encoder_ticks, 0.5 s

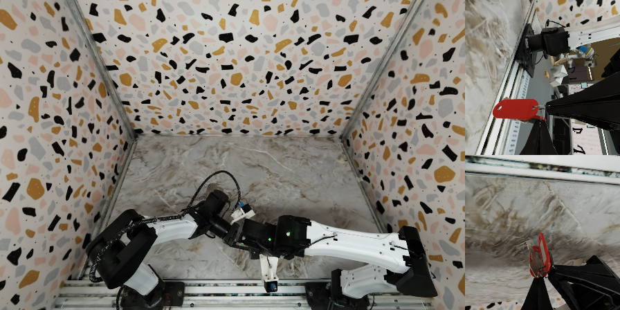R joints 74 82 69 -65 12 -112, 108 -39 149, 25 14 -96, -11 99 12, 2. L joints -43 89 36 6 71 -33, 114 -13 134, -47 -85 -23, -29 -10 95, 2. Camera -121 57 875, 64 -1 -76, 0 -100 2
2895,2979,2832,1308,2182,777,2,1562,3059,2460,2115,2861,1670,2

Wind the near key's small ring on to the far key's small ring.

2893,2984,2835,1305,2175,778,0,1563,3056,2457,2117,2860,1671,0
